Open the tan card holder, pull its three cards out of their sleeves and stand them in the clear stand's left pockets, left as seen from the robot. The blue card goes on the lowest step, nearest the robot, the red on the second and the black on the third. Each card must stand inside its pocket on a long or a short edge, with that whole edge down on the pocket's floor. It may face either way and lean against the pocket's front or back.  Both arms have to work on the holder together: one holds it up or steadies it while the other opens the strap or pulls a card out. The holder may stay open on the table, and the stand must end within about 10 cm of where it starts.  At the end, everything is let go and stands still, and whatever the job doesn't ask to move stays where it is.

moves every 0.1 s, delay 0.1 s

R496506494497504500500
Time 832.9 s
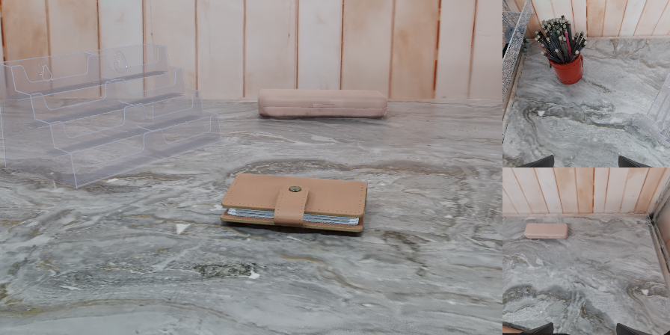C516 R560490389498565576600502501073 L408494388499569573600502500073

R492512489494507501500
R483520482490509501492
R476528475487510501492
R477531473485510501500
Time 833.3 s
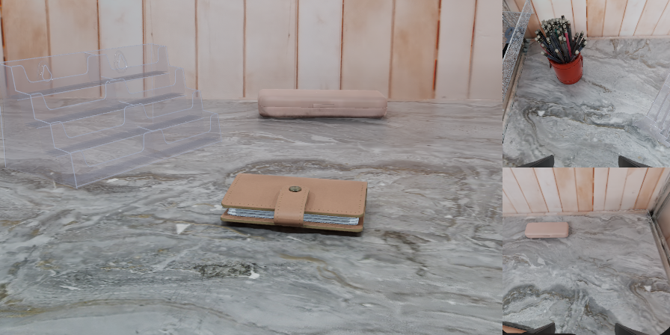C516 R555491388500566575600502498065 L408494388499569573600502500073

R477535472484510501496
R478537472483511500494
R474541471482510500500
R483536477484508499506
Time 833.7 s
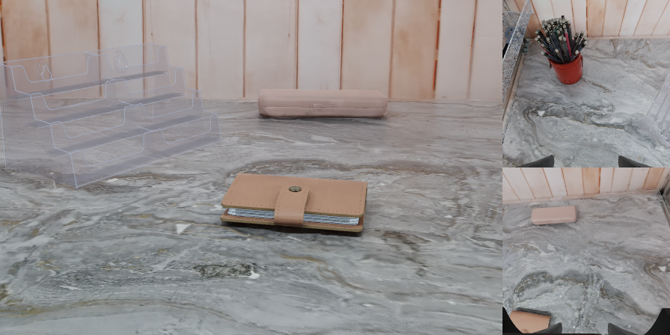C516 R545496382501573569600505493057 L408494388499569573600502500073

R484535476485508499493
R482534476485508499493
R475536473484507499500
R480533477486506499500
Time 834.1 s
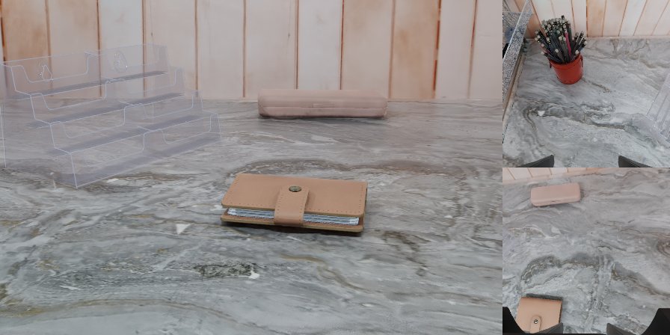C516 R536502377502580561599506489051 L408494388499569573600502500073

R482532477486507498495
R481531476486507498495
R475534474485506498500
R481528478487505498500
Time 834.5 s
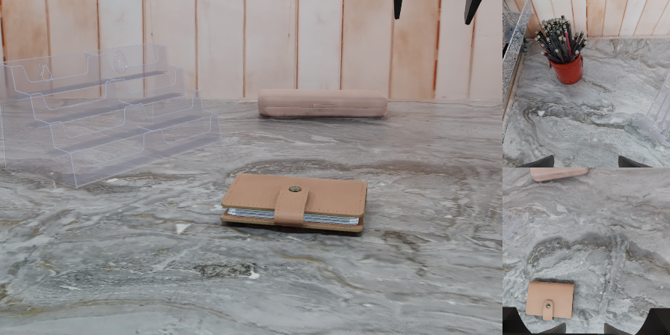C516 R527509372502586551599506486045 L408494388499569573600502500073

R481526479488506498495
R478525478487506499495
R471527476486505499495
R478521481489504499500
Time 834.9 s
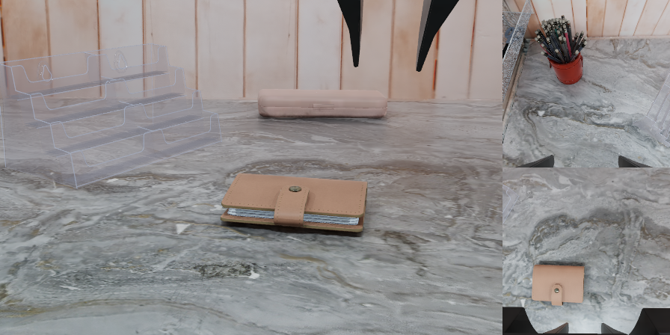C516 R519517366504591542599504483039 L408494388499569573600502500073

R480519482490504500496
R483516484491504500500
R482516484491503499500
R483516485491502499500
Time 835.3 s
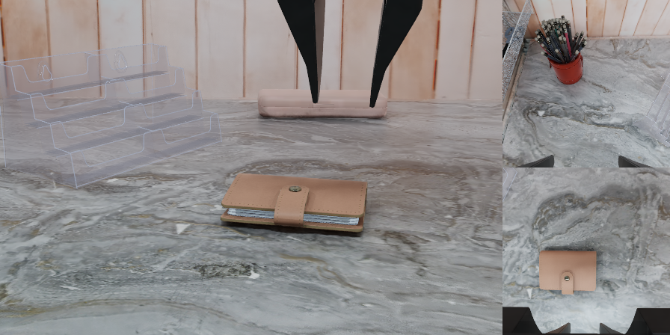C516 R512522362504594535598503481034 L408494388499569573600502500073

R487514486492502499500
R491512488493502499500
R493511489493502498500
R493511490494501498500
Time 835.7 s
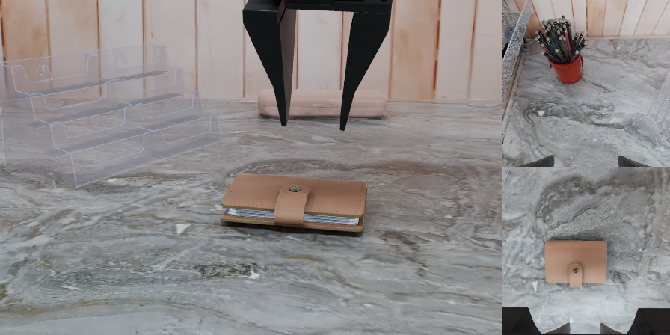C516 R508525360504595530598502480034 L408494388499569573600502500073

R493511490494500497500
R494511490495499497500
R494510491495499497500
R497509492495499498500
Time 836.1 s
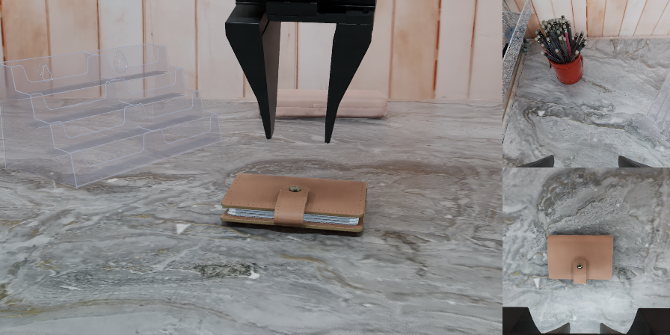C516 R505526359505596528598501481034 L408494388499569573600502500073

R498507493496500498500
R500506494496500498500
R500506494497500498500
R500506494497500498500
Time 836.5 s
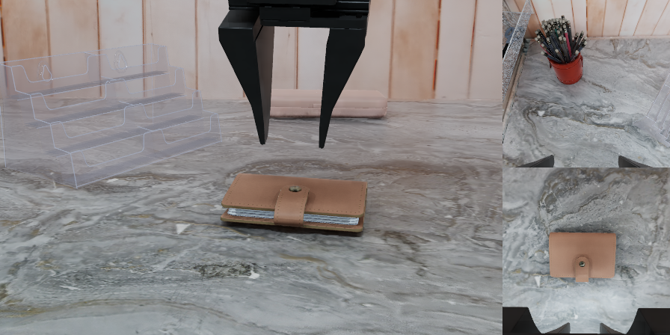C516 R504527358504596527598501481034 L408494388499569573600502500073

R501506494497500498500
R501505495497500498500
R502504496498501498500
R501502498
hold
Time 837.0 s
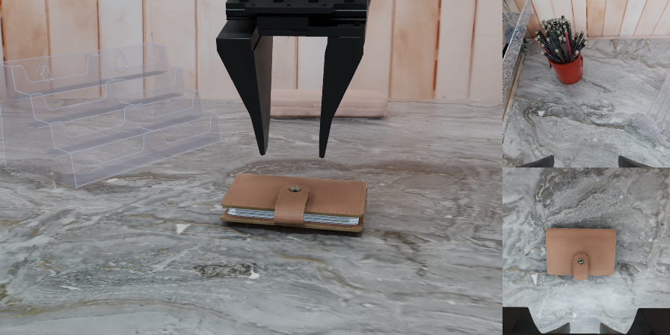C516 R505528357506597525598499481034 L408494388499569573600502500073

hold
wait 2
R499502509501498501500
R499504517
R499508528
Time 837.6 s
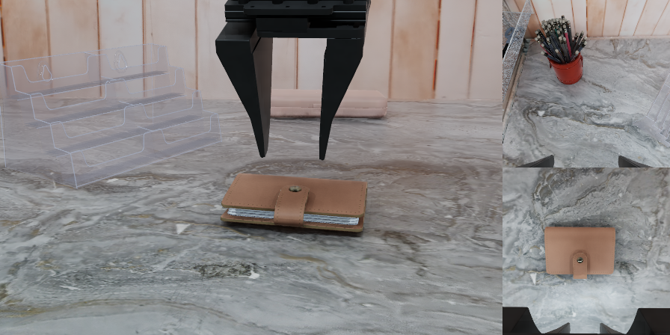C516 R504529357507597524598498481034 L408494388499569573600502500073

R499510535
R500510536502498502500
R500506525502497502500
R499505520502497502500
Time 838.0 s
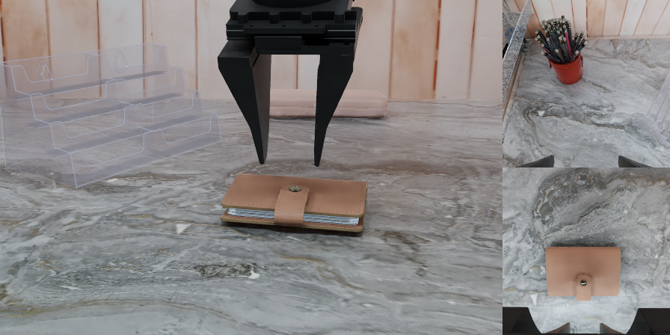C516 R505532365507597524598498480034 L408494388499569573600502500073

R499504517502498502500
R500506518
R501506518
R501505516
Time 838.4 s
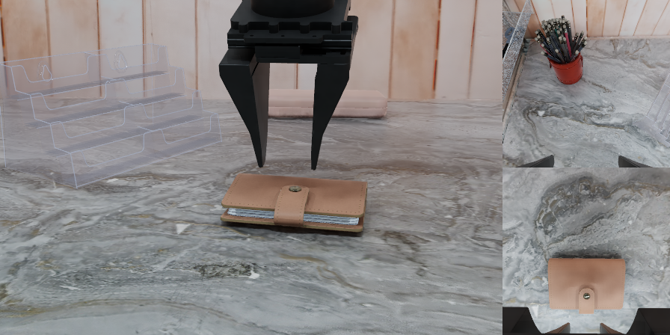C516 R505534369507597524598498480034 L408494388499569573600502500073

R500504514
R501505512501499501500
R503506510
R504507508500500500500
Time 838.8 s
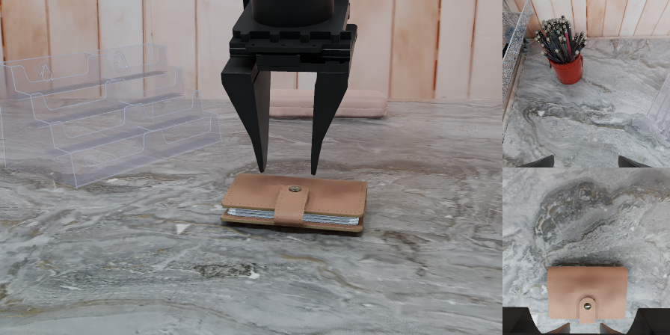C516 R505536371507597524598498480034 L408494388499569573600502500073

R503505507
R502503506
R502502505
R502501505
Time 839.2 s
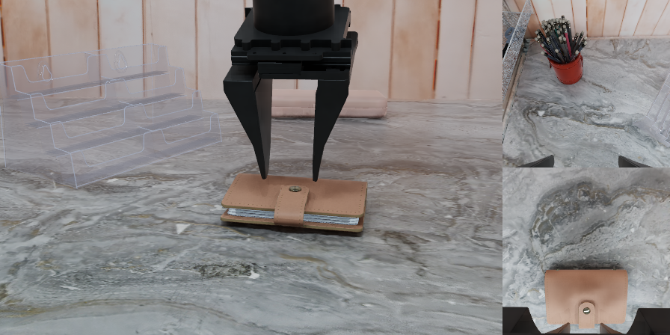C516 R505537372507597523598498480034 L408494388499569573600502500073

R502501506
R502501506
R502501505
R501501503
hold
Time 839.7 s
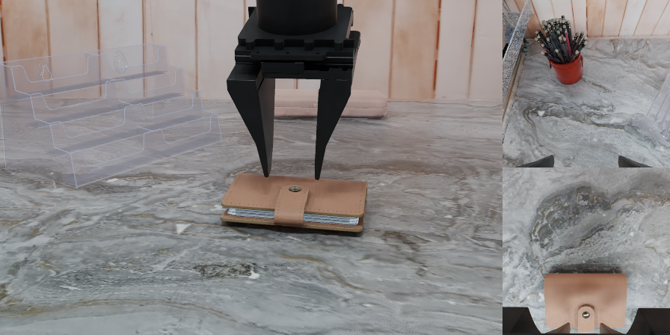C516 R506537373507597524598498480034 L408494388499569573600502500073

hold
R500504500
R499506501500500501500
R499506501
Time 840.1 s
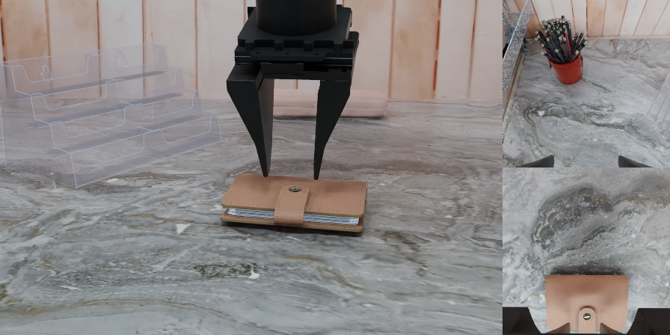C516 R505537374506597525598499481034 L408494388499569573600502500073

R500508500
R502510498
R503510496
R504511496
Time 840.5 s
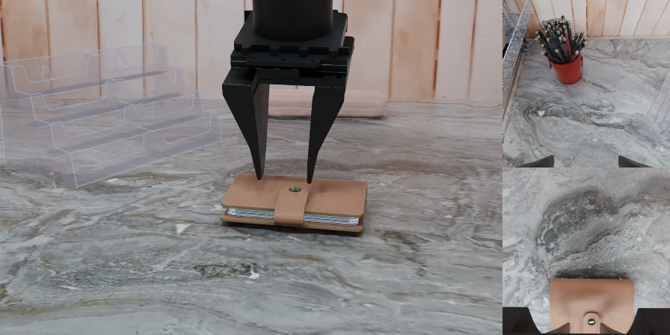C516 R504538375504597526598501481034 L408494388499569573600502500073

R503511496
R503509497
R503510497
R503511497
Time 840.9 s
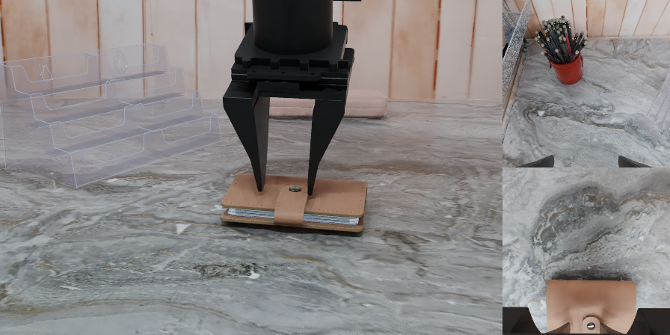C516 R504540375505597525598500481034 L408494388499569573600502500073

R504513496
R505513494
R500500500500500500500
hold
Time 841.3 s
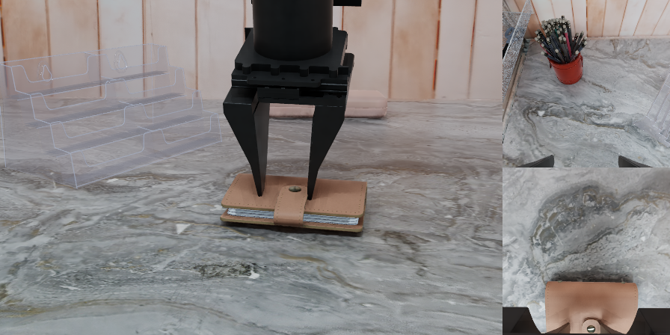C516 R504541375504597526598501481034 L408494388499569573600502500073

R500499500
hold
R503499499500500500491
R506499499500500500491
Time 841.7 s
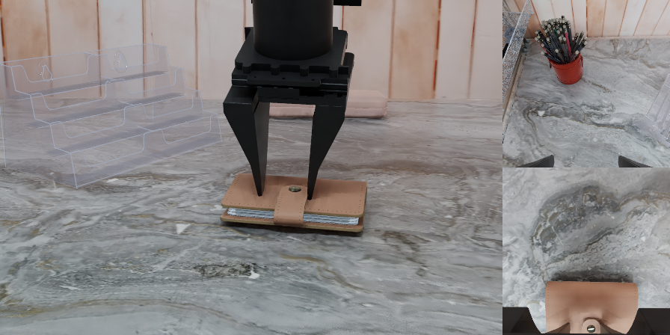C516 R504541375504597526598501481034 L408494388499569573600502500073

R506499499500500500467 L511504494496501495500
R504499498500501500479 L522509488492502490500
R505499498500501499482 L542514481486504482487
R505500498500501499482 L559518475481507475487
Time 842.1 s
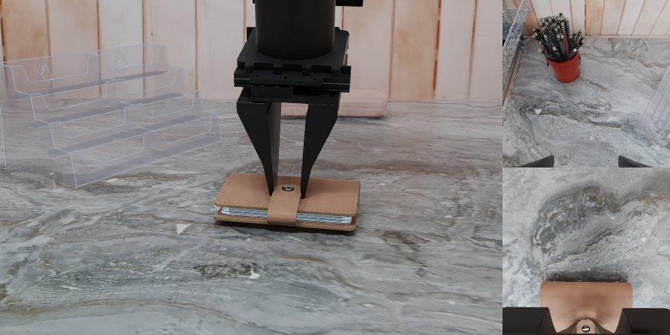C516 R505541375504597525598501482018 L411494387502570571600498500069

R505499498500500499482 L571521472478509471484
R505499498500498499490 L577523469476510469500
R506499497501493499490 L579523468475511468481
R506498496501488499490 L579521469475511467500
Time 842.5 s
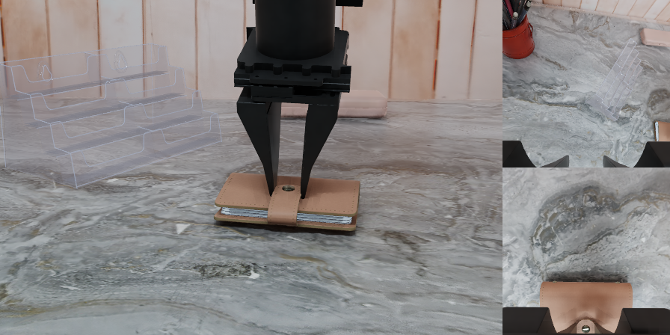C516 R505541375503597525598501482018 L431498381527577558596473492043

R508498493501482499490 L579522469474511468480
R509498492500477499490 L579524470474511468500
R510498490500474499490 L579522472475511468480
R510498489500472499490 L578518474477511468500
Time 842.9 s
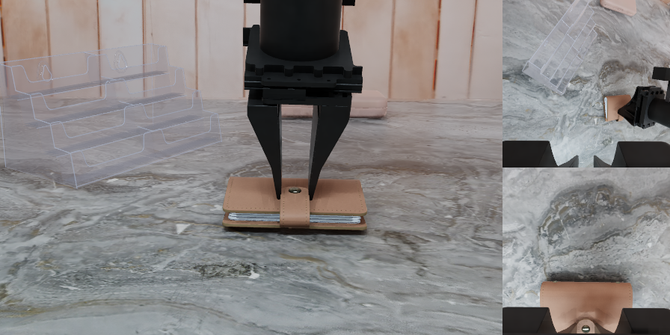C516 R506541373499596526600502498018 L454504373555576535582444491020

R510498487500472499490 L574517477478510469485
R510498486500472498490 L572517478480509471500
R510498486500472498490 L563520483484507478488
R510498486499472498490 L556521486488505483500
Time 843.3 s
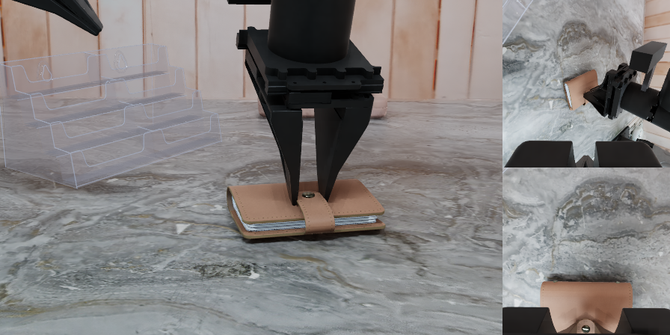C516 R508541371492596526597501524018 L476512364576564513564424498000

R511498485499472498490 L546521492494502489500
R511498485499471499490 L540522494497499493500
R510498485499472499490 L537523495498498495500
R510498486499472499490 L536525497498498497500
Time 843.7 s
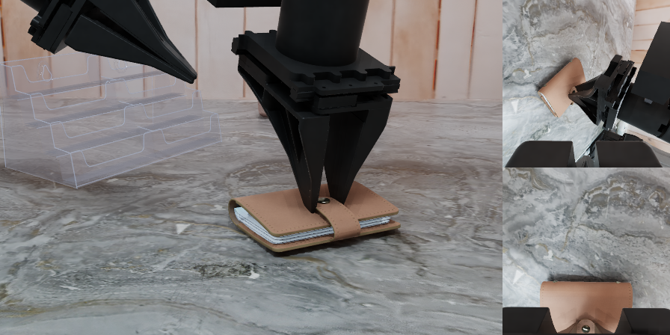C516 R511541367487596523588500548018 L491518360583556505556417501000

R510498486499472499490 L534528498499497498500
R509498485499472499490 L533529498499497499500
R509498484499472499490 L533530497499497499500
R507498487499479499490 L522523499499497500500
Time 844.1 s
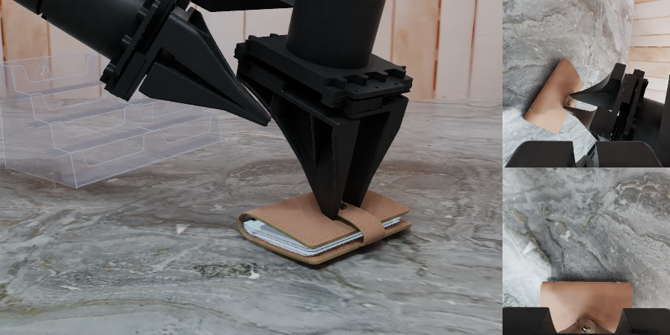C516 R513541365482597519572500569018 L502524357584553504553415501000

R505498490499486500490 L511516502499496501500
R503498492499492500490 L502508504500496501500
R502498493499496500490 L500507504500497501500
R502497493499497500490 L499508502
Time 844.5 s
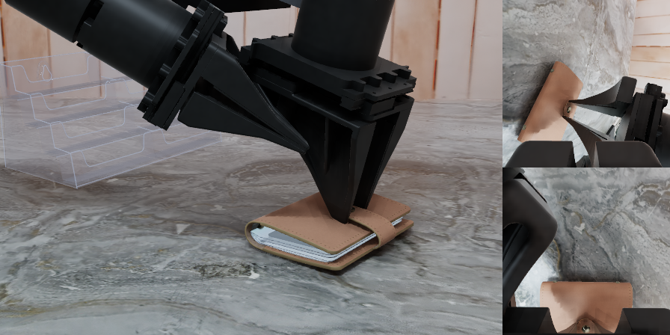C516 R514541363480597517563500578018 L507527357585553504553415501000

R502497493 L498508501
R501498494 L498508501
R500498496 L498508499
R500498497 L498508499
